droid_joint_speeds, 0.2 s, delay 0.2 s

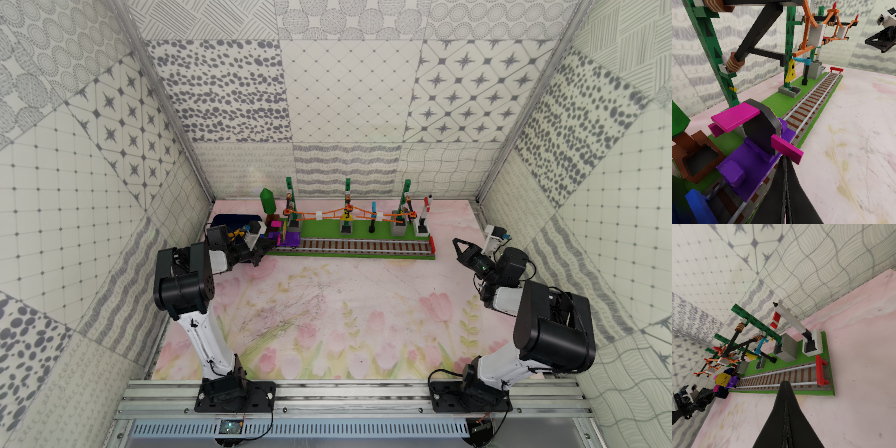R joints -22 89 29 47 -44 34, 396 -337 159, 91 38 -17, 17 -71 -69, 0. L joints 14 115 56 16 65 39, 439 256 94, 52 -81 -27, -84 -55 2, 0. Camera -135 44 878, 64 0 -76, 0 -100 0

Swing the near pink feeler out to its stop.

[0.00, 0.00, 0.00, 0.00, 0.00, 0.00, 1.00, 0.00, 0.01, 0.00, 0.01, 0.00, 0.00, 1.00]
